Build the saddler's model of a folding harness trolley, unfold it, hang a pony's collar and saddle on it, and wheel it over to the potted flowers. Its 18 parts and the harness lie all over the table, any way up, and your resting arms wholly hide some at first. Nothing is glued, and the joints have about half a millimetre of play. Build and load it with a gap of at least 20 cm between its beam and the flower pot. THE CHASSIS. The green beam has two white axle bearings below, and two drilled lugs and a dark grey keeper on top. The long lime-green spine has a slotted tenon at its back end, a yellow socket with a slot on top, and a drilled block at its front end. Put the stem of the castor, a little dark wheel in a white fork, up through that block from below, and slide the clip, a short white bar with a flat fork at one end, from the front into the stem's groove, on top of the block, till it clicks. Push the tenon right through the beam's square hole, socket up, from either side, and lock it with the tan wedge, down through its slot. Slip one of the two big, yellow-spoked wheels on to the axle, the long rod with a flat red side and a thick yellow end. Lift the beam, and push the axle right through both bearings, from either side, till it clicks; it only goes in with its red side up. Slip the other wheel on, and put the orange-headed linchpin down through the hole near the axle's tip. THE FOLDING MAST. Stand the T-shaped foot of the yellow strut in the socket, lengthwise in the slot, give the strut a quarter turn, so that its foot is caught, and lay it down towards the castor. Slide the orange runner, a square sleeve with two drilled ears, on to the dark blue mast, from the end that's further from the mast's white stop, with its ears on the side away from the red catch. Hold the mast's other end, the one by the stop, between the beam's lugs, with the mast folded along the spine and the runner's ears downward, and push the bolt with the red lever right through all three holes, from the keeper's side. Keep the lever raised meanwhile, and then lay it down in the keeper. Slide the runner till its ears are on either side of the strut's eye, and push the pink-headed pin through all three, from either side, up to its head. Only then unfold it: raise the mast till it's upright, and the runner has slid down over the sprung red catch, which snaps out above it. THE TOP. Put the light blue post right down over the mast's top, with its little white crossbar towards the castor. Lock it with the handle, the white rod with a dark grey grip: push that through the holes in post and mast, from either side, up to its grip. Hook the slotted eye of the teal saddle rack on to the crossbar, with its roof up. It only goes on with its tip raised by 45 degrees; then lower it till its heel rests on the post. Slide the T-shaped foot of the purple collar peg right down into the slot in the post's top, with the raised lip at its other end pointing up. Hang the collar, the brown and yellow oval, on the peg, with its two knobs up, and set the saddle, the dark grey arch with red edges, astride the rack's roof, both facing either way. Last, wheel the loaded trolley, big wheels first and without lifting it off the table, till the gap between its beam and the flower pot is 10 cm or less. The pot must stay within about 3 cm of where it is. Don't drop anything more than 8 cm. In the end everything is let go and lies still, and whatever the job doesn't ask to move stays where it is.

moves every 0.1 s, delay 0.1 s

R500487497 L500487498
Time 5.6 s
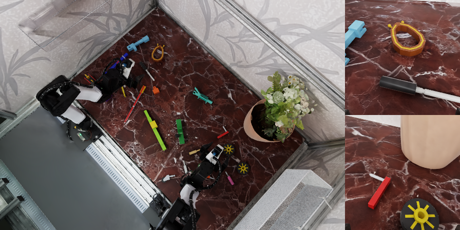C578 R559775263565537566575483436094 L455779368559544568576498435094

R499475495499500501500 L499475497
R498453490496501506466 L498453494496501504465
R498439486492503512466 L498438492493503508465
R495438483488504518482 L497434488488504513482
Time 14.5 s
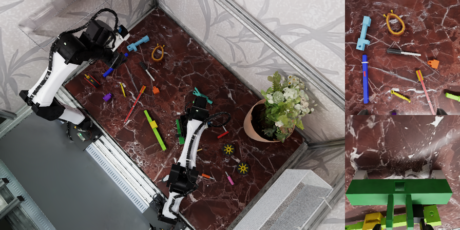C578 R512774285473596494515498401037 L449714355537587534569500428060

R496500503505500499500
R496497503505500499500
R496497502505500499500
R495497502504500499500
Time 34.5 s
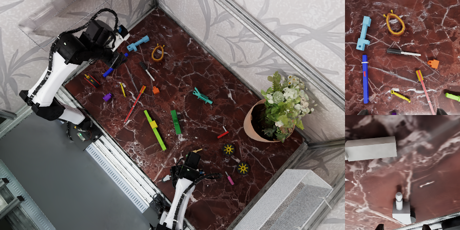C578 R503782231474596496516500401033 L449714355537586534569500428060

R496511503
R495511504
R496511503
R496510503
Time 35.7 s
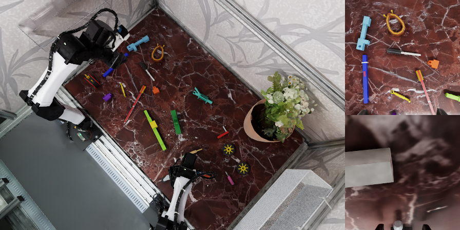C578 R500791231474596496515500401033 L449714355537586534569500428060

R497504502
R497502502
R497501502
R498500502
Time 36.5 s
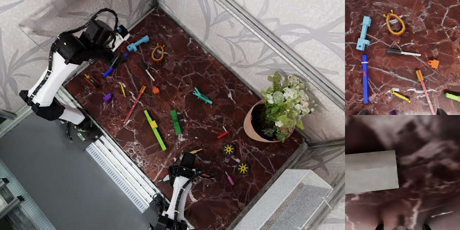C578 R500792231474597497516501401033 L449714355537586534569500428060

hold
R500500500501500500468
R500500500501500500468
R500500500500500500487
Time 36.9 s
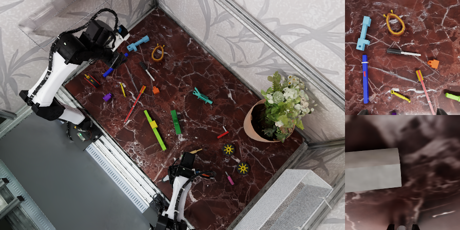C578 R500792231474597497517501401010 L449714355537586534569500428060

R500499500500500500494
R500499500500500500494
R500499500500500500494
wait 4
R500496500
R500492500
R500489500
R501485501
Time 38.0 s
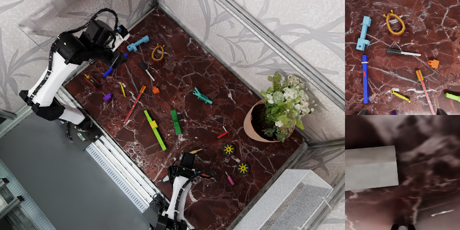C578 R499792231474596496517500401007 L449714355537586534569500428060

R501483503
R501483502
R503486501502497498494
R505487500504494496494
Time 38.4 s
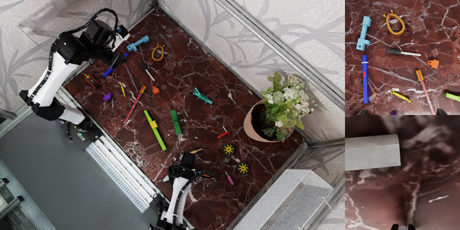C578 R499788231474596496517501401007 L449714355537586534569500428060

R511486501506490492494
R517484502509486489494
R524484505510483486494
R528484507510481484494
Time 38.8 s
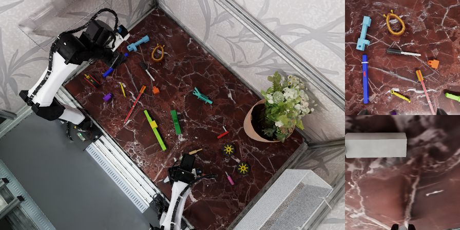C578 R501785231479598501525506403007 L449714355537586534569500428060

R531484509510480483494
R534485511510479482494
R535485514510479481494
R536485518511479480494
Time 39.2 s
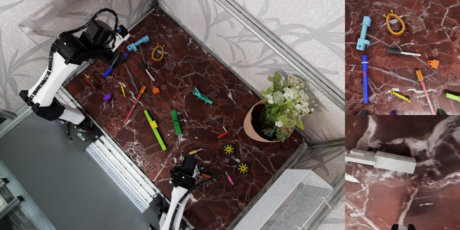C578 R507782232491599506543510410007 L449714355537586534569500428060

R537485522511479479494
R537484524511480478494
R538484526511480477494
R538484528511481477494
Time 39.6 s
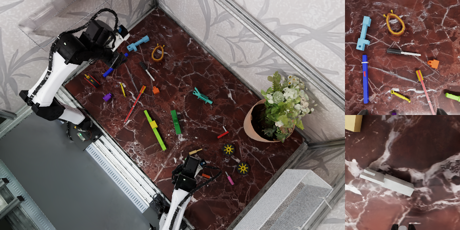C578 R514780235504599512561508421007 L449714355537586534569500428060

R539484530511482476494
R538484531511482475494
R537485533510482475494
R535486533510482474494
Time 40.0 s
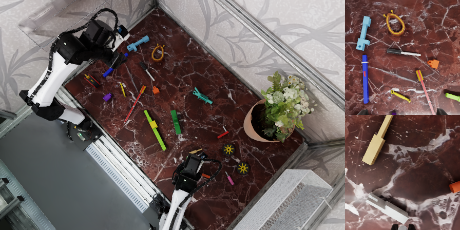C578 R522778241518596522575501434007 L449714355537586534569500428060

R534489532508483474494
R533492532507484474494
R532492534507486473494
R531492536507486472494
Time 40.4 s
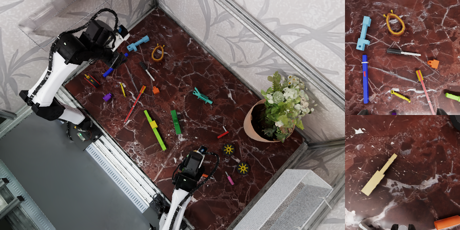C578 R530776248532589531584488447007 L449714355537586534569500428060

R529491538507487471494
R529489540507488471494
R527489542507489470494
R526488542507490470494
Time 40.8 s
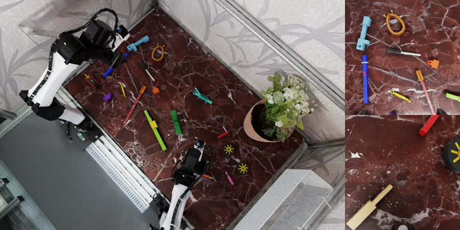C578 R535778257545580538587470460007 L449714355537586534569500428060

R524489542507491469494
R522489542507493469494
R519489543507494468494
R516489542507496469494
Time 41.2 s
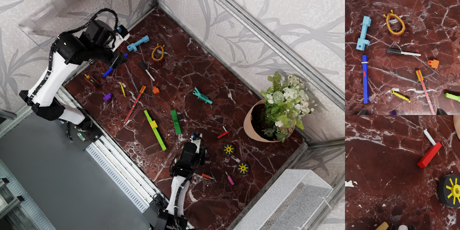C578 R539782266558569544581450471007 L449714355537586534569500428060

R514484532508498476494
R512484527509500477494
R510483524509501478494
R506489521507502481494
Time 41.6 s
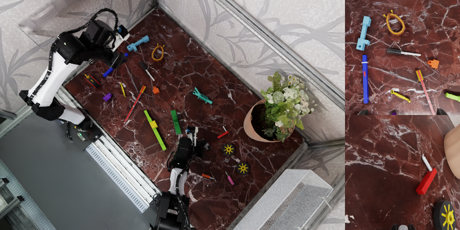C578 R541784275568555548571434476007 L449714355537586534569500428060

R505491515506502483494
R505488512507503484494
R506487510507503487494
R505490506507503491494
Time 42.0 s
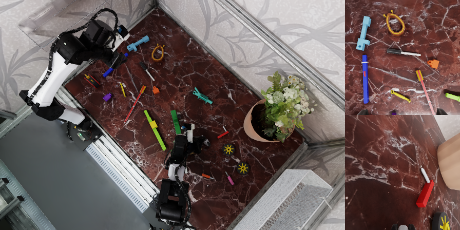C578 R540786279574546549562424478007 L449714355537586534569500428060

R506492504507503494494
R505494503506503495494
R505498502505503496494
R504499502505503497494
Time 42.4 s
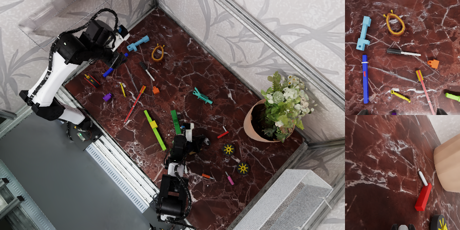C578 R540786280576543550559422477007 L449714355537586534569500428060

R504499502505503497494
R503498502505502498494
R502498502504501498494
R501498502504501499494
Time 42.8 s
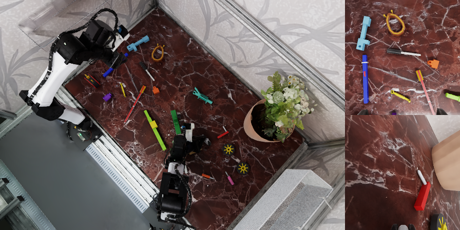C578 R541786280577541549557422475007 L449714355537586534569500428060

R501498502504501499494
R501498502504501499494
R501498502504501499494
R501498502503500499494
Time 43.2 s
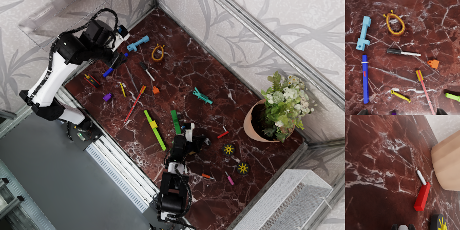C578 R541786280578540549557422474007 L449714355537586534569500428060

R500498502
R500498501
hold
hold
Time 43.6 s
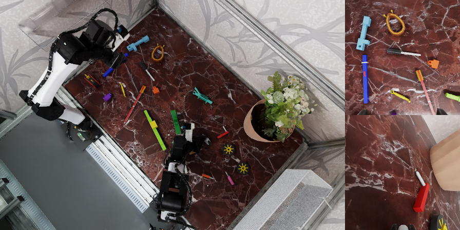C578 R541786280578539549556422472007 L449714355537586534569500428060

R500500501 L500499498500504502500
R500501501 L499497496500508503500
R500501501500500500518 L502499488500515505500
R500501500500500500518 L505503481499521506500
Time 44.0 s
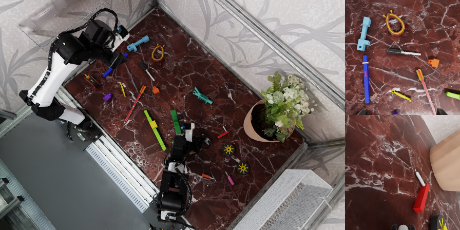C578 R541786280578538550556422472008 L449713354537586534567501425060

R500501500500500500515 L509513474498525508500
L512518469498527508500
R495498497 L513524466498528508482
R490496494 L512527464499528508482
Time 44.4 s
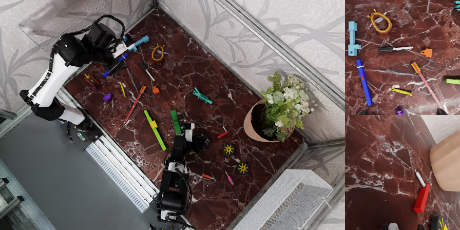C578 R541786280578538550556422472024 L452716348538589525548504413056

R487493491 L513525464500527506490
R487488489 L515523464501527503500
R493486491502503500500 L512515476502519501500
R497486492500503500500 L513516477501519500500
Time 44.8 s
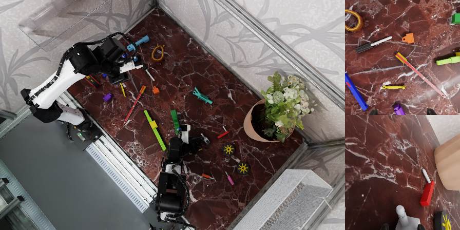C578 R536787279576539551557422475024 L455726336535593514523505403043

R498488492497502500500 L515518476502519500500
R499490493496501500500 L513517478501517500500
R500488493493499501500 L515519474500518501500
R502489492489498502500 L516520474501519500500
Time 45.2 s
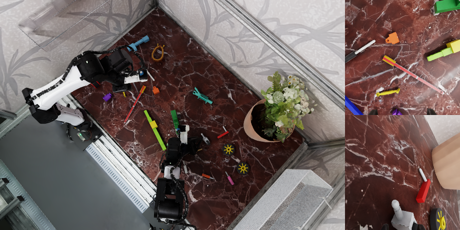C578 R535784277576541551558422477024 L459732329534594508506507400043

R502489493489497502500 L513519477501517500500
R503489496486495503500 L514521474500518501500
R504490496484493505500 L515521473500519500500
R505491496485494505500 L514519476500517500500
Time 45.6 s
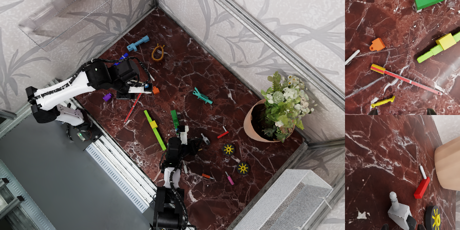C578 R535782276573548549560421488024 L462739321533595503489507401043

R504491495484492506518 L514524473499518501500
R504493494482491506518 L516526473499519501500
R504494494484492506510 L515525476499517502500
R505492495485491507500 L516528473499519502500
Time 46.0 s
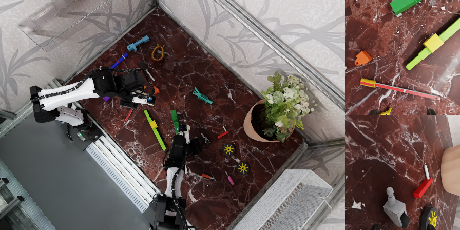C578 R536781275567558546564424503041 L466745313531595498471507405043

R505493494484490508500 L517530473499519502500
R505492494486491507500 L514527475499517502500
R504491494486490509500 L514529473498519502500
R504491493485489510500 L515530472498520502500
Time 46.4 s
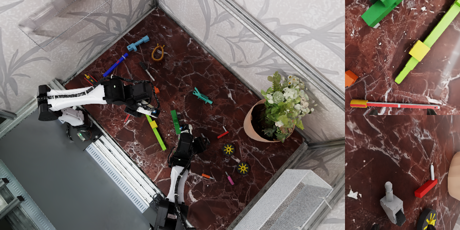C578 R538780274559569542569430518041 L470753305528596493455507411043

R504491494488491509500 L512527475498518502500
R504491493488490511500 L513530473498519503500
R503494492486488513500 L513531472498521502500
R503494492488490511500 L511526476498518502500
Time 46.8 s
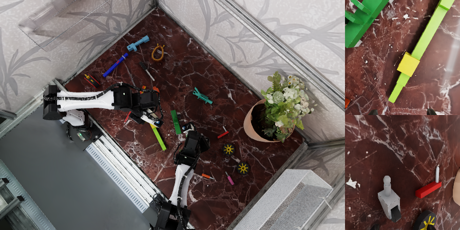C578 R540778274549578539573439531041 L474760298525596488440506420043

R503497492488489513500 L510529475498520503500
R500503490486488516500 L510528476498520503500
R500504490487489514500 L508524479498517503500
R500501490489489515500 L506522479498518502500
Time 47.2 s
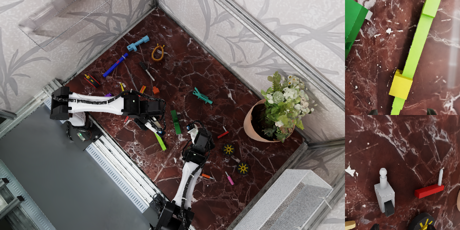C578 R544777273538586535575450542041 L478768291520597485426504433043

R498501489490489516500 L506518482498518501500
R499500490491490516500 L506517483497517502500
R501500490491489518500 L504517485497516503500
R499500490491487521500 L504513488497516502500
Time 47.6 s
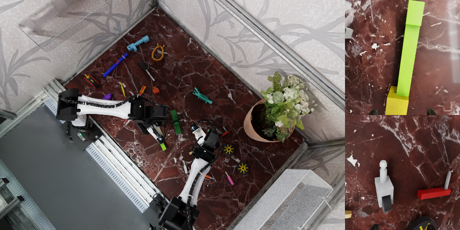C578 R546777272525592531577462551041 L479774287516597482417503444043

R499501490493487524500 L503506490497512501500
R496501488494487525500 L502503492497509500500
R491501488495489522500 L501502493497505501500
R488501489497490523500 L500502494497504501500
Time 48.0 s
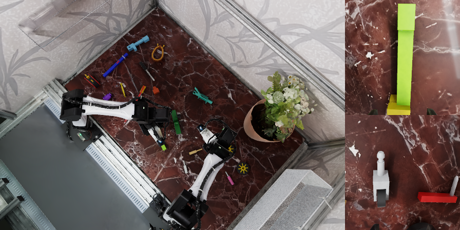C578 R551778272506596528577478560041 L480776286514597480412503452043

R488501491499490524500 L499502494497503502500
R489501492500492524500 L499502494497503502500
R488501492501493522500 L499502495498502502500
R485498492500494517500 L498502496
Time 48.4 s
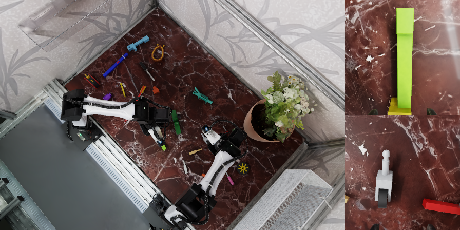C578 R552780272488595528575490565041 L481776285514597478411502454043

R484494493500496512500 L497501498
R487492494500498509500 L497500499
R489492494499499507500 L498500500
R491493494499499507500
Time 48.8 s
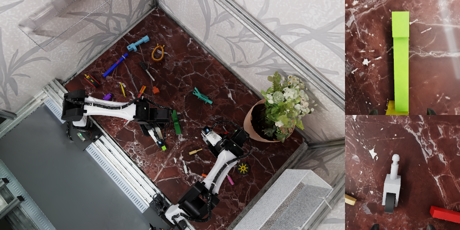C578 R550780272480594528573495568041 L481777284512597477411501455043

R492493494499499506500
R493494494499500506500
R494497494499500504500
R496498495499500503500
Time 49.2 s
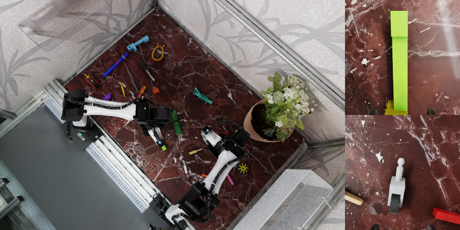C578 R549779271476593528573498568041 L480776284512597477411500455043

R498499498
hold
hold
hold
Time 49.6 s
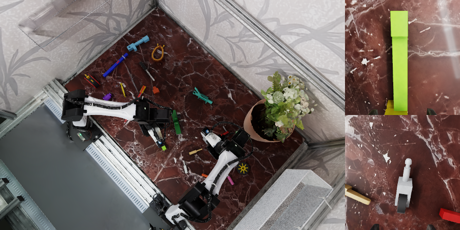C578 R547779270474593527573500569041 L480776284512597477410500455043

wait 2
R497507504500503499500 L501505500
R493515506500507500500 L502510499
R491522508500510500500 L503515499
R490525508499512500500 L503518499
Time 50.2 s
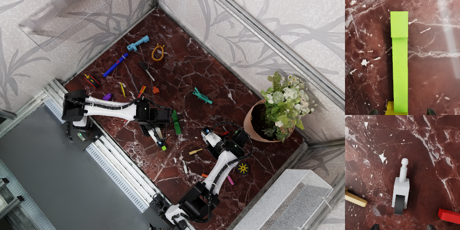C578 R547781270475593528575500566041 L481777284512597477410500456043

R492520511500509499500 L502520500
R496516511501507498500 L501521500500498500500
R497515509501504498500 L501520499
R496516506500503498500 L500519498
